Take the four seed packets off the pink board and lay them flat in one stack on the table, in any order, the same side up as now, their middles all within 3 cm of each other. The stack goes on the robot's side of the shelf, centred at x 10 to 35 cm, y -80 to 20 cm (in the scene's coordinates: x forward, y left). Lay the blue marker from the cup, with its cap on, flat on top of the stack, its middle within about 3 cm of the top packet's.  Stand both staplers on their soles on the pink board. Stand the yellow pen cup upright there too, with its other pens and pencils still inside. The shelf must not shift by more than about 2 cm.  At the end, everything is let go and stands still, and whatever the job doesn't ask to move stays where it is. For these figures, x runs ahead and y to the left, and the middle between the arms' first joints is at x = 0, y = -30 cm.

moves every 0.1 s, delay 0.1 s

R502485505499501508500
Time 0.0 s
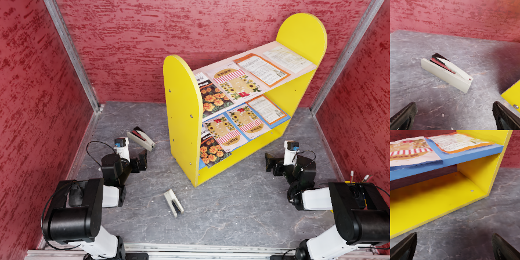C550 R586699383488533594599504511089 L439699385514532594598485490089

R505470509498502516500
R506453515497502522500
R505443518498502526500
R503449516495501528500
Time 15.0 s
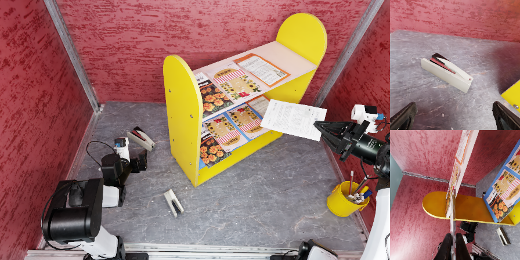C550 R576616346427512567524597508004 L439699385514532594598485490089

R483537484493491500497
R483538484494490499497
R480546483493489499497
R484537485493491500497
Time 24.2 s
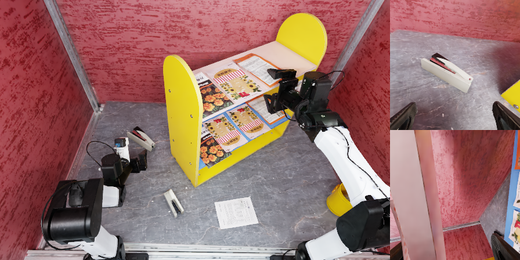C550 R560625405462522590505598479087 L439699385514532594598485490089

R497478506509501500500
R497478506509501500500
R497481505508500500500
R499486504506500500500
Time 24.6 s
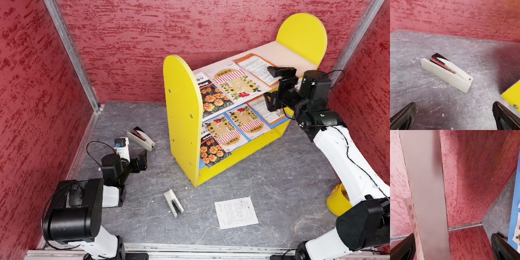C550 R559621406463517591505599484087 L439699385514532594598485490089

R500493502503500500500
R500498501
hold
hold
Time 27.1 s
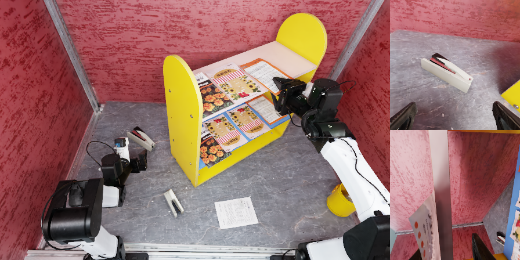C550 R563620398462514592505599486041 L439699385514532594598485490089

R509487494
R507489494
R506484492
R506481491504499500500
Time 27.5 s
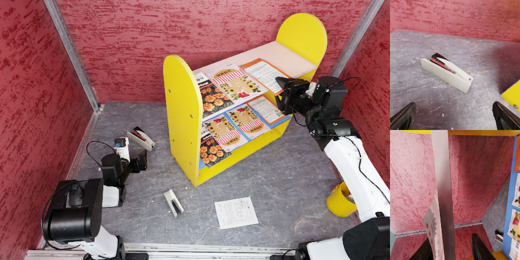C550 R565621398463518591505598483041 L439699385514532594598485490089

R507479489505500500500
R508478489505500500500
R505479490505500500500
R503482492504500500500
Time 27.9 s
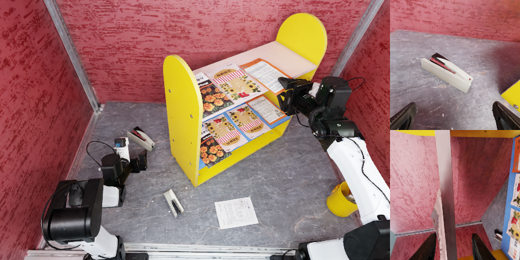C550 R567620396463517591505598483041 L439699385514532594598485490089

R502484494504500500500
R502484495504500500500
R502483495505500500500
R502483495505500500500
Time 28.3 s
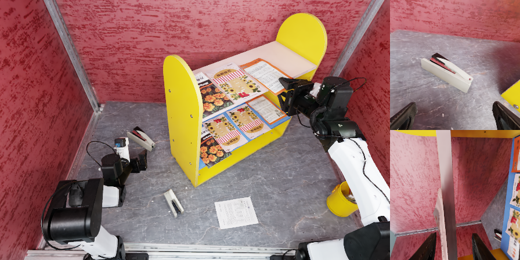C550 R567620396462518591505598483041 L439699385514532594598485490089

R502484496504500500500
R501486497504500500500
R500490499
R500494499
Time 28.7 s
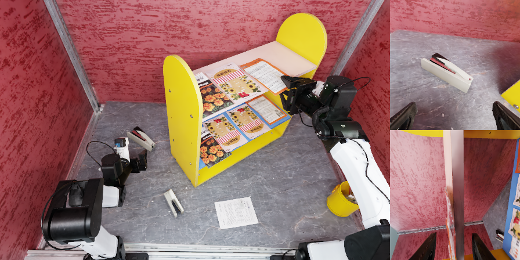C550 R568617395463515591505599486041 L439699385514532594598485490089

R500497500
R500497501
R500497501
R500498501
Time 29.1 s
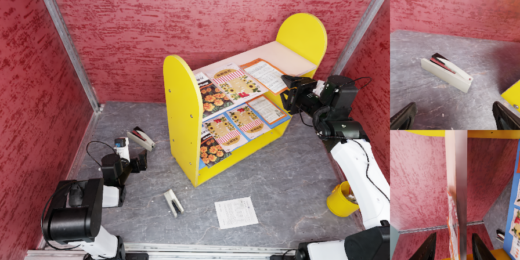C550 R568616395462515591505599486041 L439699385514532594598485490089

hold
hold
hold
hold
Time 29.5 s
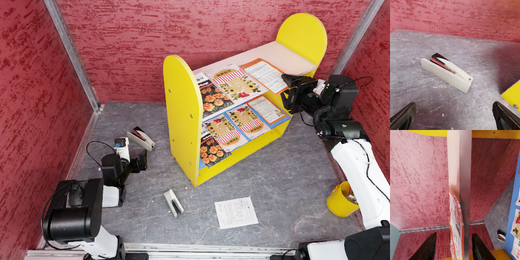C550 R568616395462514592505599487041 L439699385514532594598485490089

hold
R500502501
R500502501
R501496500499500500476
R501491499499500500476
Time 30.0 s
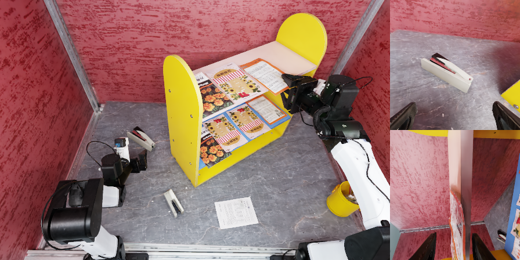C550 R568615395462514592505599487030 L439699385514532594598485490089

R501491499499500500469
R500499500498500500482
R500509502496500500495
R500513502495500500500
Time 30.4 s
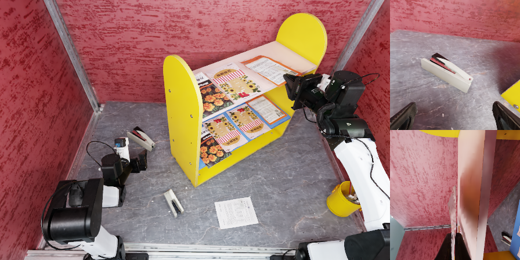C550 R568610394463510592505599491003 L439699385514532594598485490089

R500512503495500500500
R500512503495500500500
R504489496496500500498
R509463489497500500498
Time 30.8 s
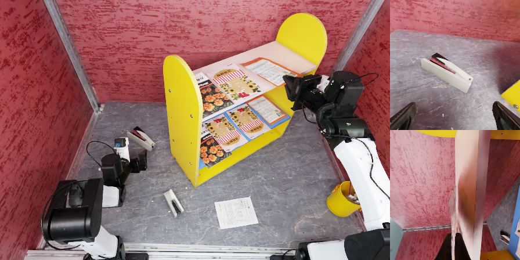C550 R568612394463514592505599487003 L439699385514532594598485490089

R508461488
R503476489
R498505495496498500498
R498516499494499500498
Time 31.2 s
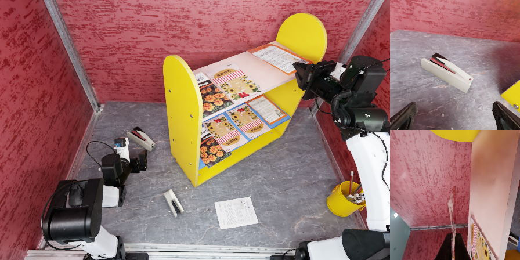C550 R571599391463511592505599490003 L439699385514532594598485490089

R498511500496499500498
R499509500
R499507501
R499505501
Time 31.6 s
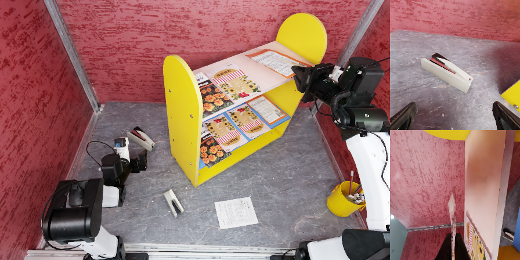C550 R570601391462514592505599487003 L439699385514532594598485490089

hold
hold
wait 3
R494494487502494500498
R489489473503488501498
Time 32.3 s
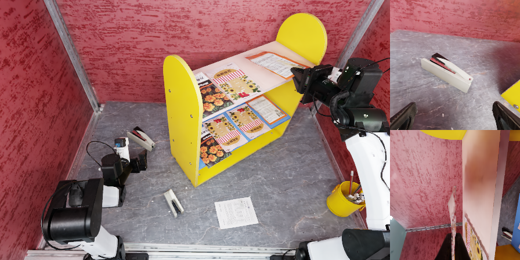C550 R570602391462515591505599486003 L439699385514532594598485490089

R485485464503485501498
R483477455505483502498
R480475451505481502498
R480480454504481502498
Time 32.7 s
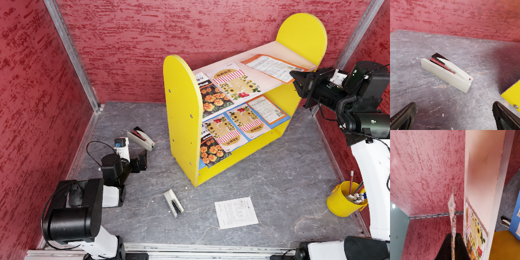C550 R566598381448511585505599490003 L439699385514532594598485490089

R480483455503480501498
R479485454503480501498
R480485456503481501498
R480482452504480502498
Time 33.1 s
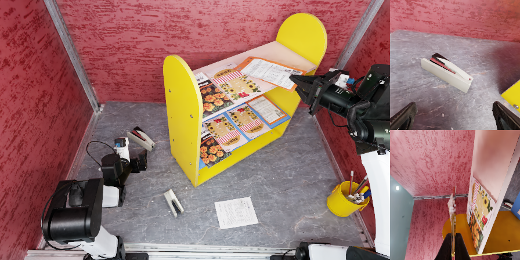C550 R560594369433508574505600493003 L439699385514532594598485490089

R480481451504479502498
R482482453503480502498
R481482452503480502498
R480480450503480502498
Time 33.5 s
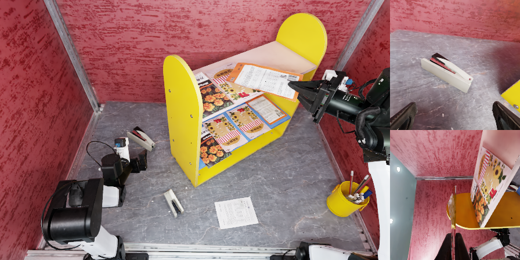C550 R555591358420505560504600497003 L439699385514532594598485490089

R482478451504481502498
R481481447504480502498
R481485446503479502498
R485490457502484501498
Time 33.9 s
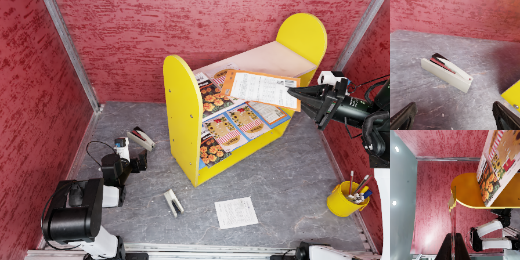C550 R551586346411502545503600502003 L439699385514532594598485490089

R486499461501484500498
R487509465500484499498
R488522467499484498498
R490530469499485497498
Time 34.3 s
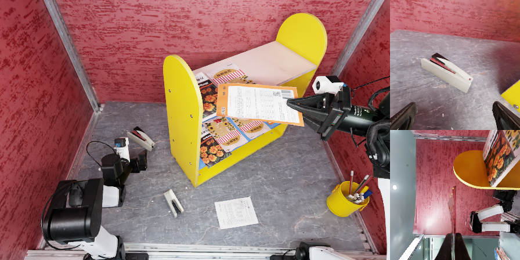C550 R547588336405501531503600504003 L439699385514532594598485490089

R494538475499488496498
R496541481499491495498
R497538486499493495498
R499539490499495495498
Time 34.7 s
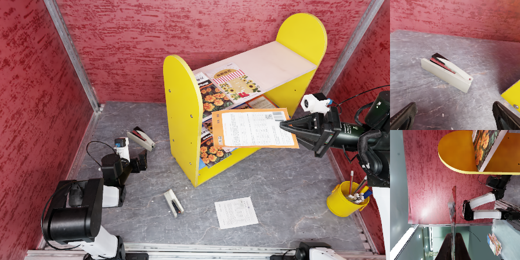C550 R546600332403506523507600502003 L439699385514532594598485490089

R500542491500495495498
R501546492499496495498
R501534492500497496498
R502533492500497496498
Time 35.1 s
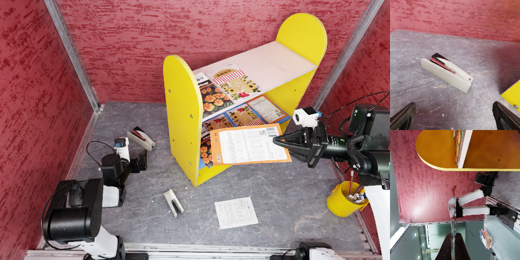C550 R546614331403512520512599500003 L439699385514532594598485490089

R503535492501497496498
R504543494499498495498
R503534495498498496498
R503533495499498496498
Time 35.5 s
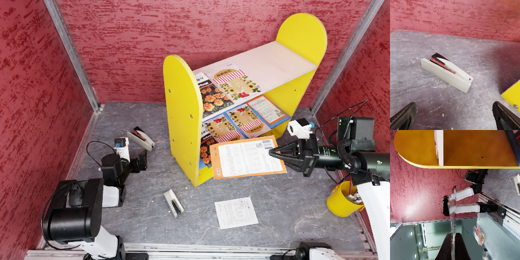C550 R547625331403516517516599499003 L439699385514532594598485490089

R503536497500499495498
R504546499498499494498
R503536498498500495498
R504533498499500495498
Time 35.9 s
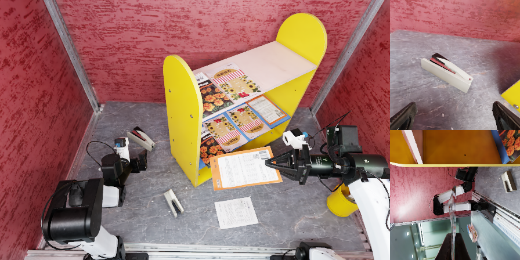C550 R548637331403521515521598499003 L439699385514532594598485490089

R504536499499500495498
R505543499499499494498
R504533499499499495498
R504533500500499495498
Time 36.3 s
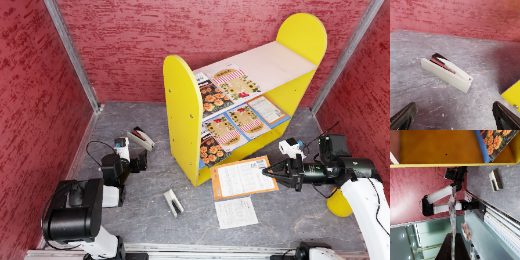C550 R549649331404526514526597498003 L439699385514532594598485490089

R504536499499499495498
R504544499498499494498
R504533500499500495498
R504533502500500495498
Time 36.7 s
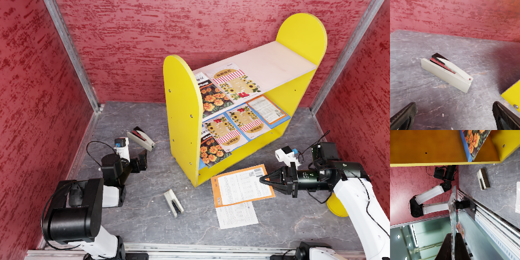C550 R550661330406531513530595496003 L439699385514532594598485490089

R504535503500500495498
R505543503499499495498
R504533502499499496498
R504533503500499496498
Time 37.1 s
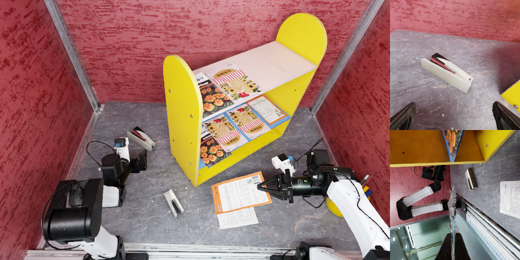C550 R551673331407535511535594494003 L439699385514532594598485490089

R503534502501499495498
R504540502499500495498
R504543502499500495498
R503543502500500496498
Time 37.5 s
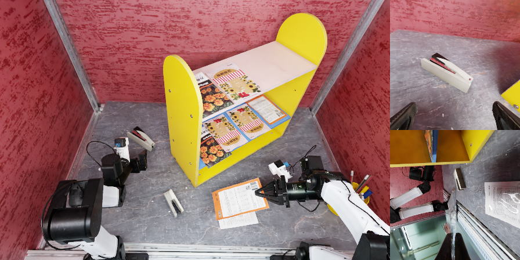C550 R552685331409539510539592494002 L439699385514532594598485490089

R502534503501500497498
R502533503
R501534504
R502537502500500492519
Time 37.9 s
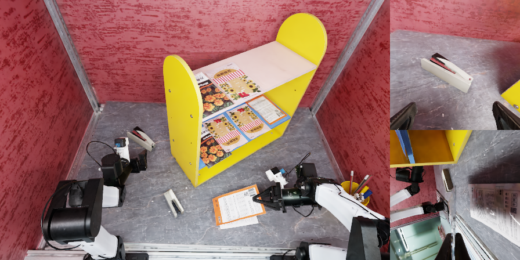C550 R552697331409541510541591494002 L439699385514532594598485490089

R502536502499500485519
R506529504500500480532
R508529502497501478519
R520523498495502479518
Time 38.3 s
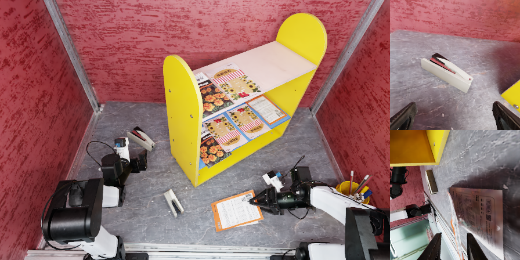C550 R554707332417554510554584496038 L439699385514532594598485490089

R526516495495502482509
R524509495495501487500
R527492494495500490513
R531478492495499492513
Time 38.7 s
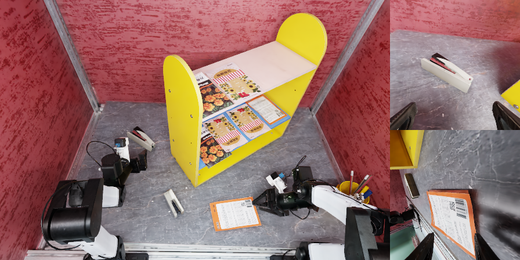C550 R560710332426566511566575494053 L439699385514532594598485490089

R524479491496499494507
R512486487495497497500
R500495482494496499500
R499496486494498500500
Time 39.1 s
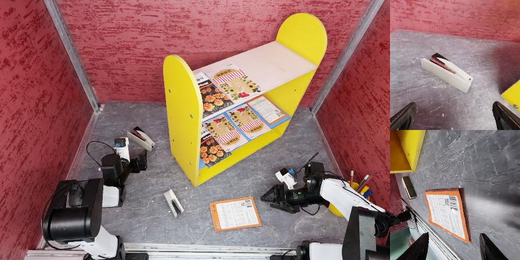C550 R567706332429570512570572494059 L439699385514532594598485490089

R499496491496499500500
R499496493496500500500
R499496495497500500500
R500496498
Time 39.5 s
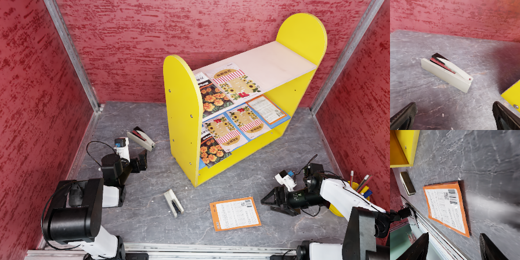C550 R567706330429570509570571492059 L439699385514532594598485490089

R500497500
hold
hold
hold
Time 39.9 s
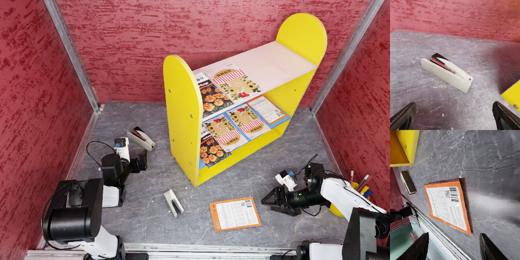C550 R567705330429570508570571491059 L439699385514532594598485490089

R495479510503506504500
R490459519505511508500
R485441527507516511507
R481434529506518515507
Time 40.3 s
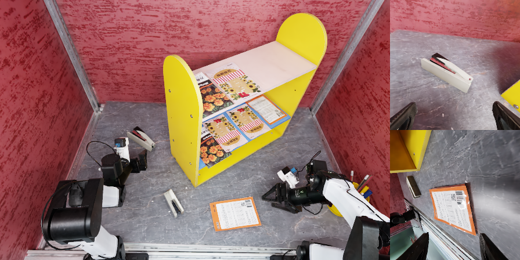C550 R566696335429568519568573492062 L439699385514532594598485490089

R479435528504520517518
R480436530503520518514
R480434533504521518515
R482431537505521518508
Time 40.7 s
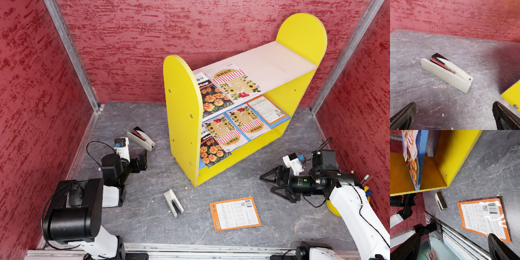C550 R560677341426557536556581485083 L439699385514532594598485490089

R483429538506521518500
R485429540507522517500
R486428542508523516500
R487427542510524516500
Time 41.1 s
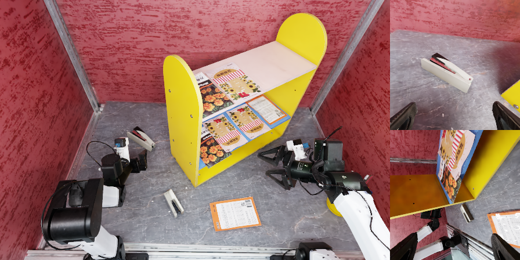C550 R554658350426545551541589480087 L439699385514532594598485490089

R489424543511525516500
R491423544511525516500
R491424545511525516500
R491426545511525516500
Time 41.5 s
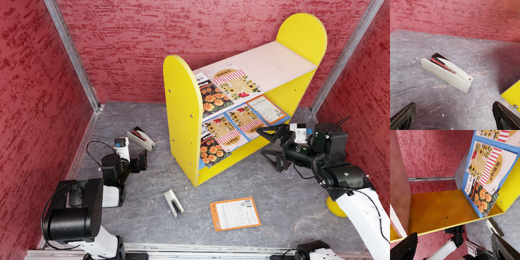C550 R548637359433532567526595481087 L439699385514532594598485490089

R490436545511523515500
R490443546510521514500
R489459546509517511500
R489471542507513508500
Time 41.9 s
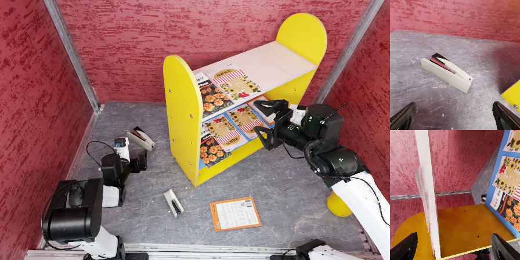C550 R543623370442522579514598483087 L439699385514532594598485490089

R489479536507509507500
R490483529507507506500
R490482524507505505500
R491482520507503505500
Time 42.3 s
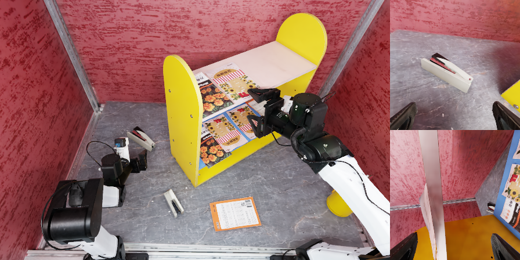C550 R540623378447522582512598482087 L439699385514532594598485490089

R492482518507503505500
R493484516507502505500
R492485515507502504500
R492485515507501504500
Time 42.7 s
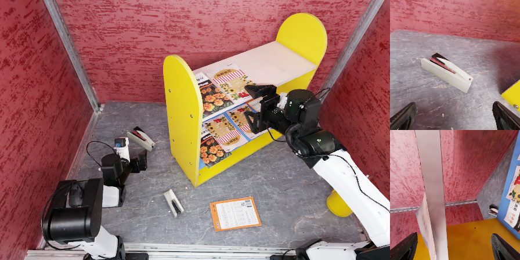C550 R538623382448521583511598482087 L439699385514532594598485490089

R491484515507501504500
R493485513507501504500
R494485510507501504500
R495485508506501504500
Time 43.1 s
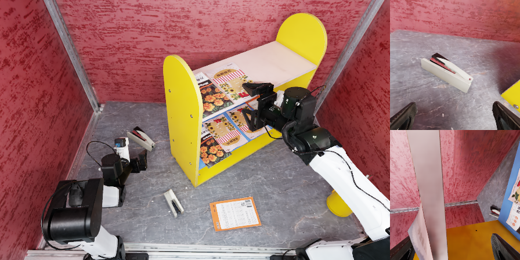C550 R537623384448521583511598482087 L439699385514532594598485490089

R496485507506502504500
R496485507506502504500
R496486507506501504500
R497487507506501503500
